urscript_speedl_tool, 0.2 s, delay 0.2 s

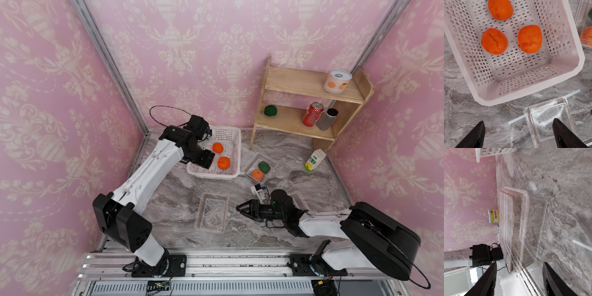R 83 716 240, -91 38 18, 39 92 1, 51. L -84 568 397, 15 93 32, 91 0 -41, 74. Camera 798, 0 77 63, 100 0 0

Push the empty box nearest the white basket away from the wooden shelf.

speedl(in_tool([-0.008, 0.014, 0.030, -0.01, -0.04, 0.07]), a=5) # right
rq_move(121) # right
speedl(in_tool([0.000, 0.000, 0.000, 0.00, 0.00, 0.00]), a=5) # left
rq_move(57) # left
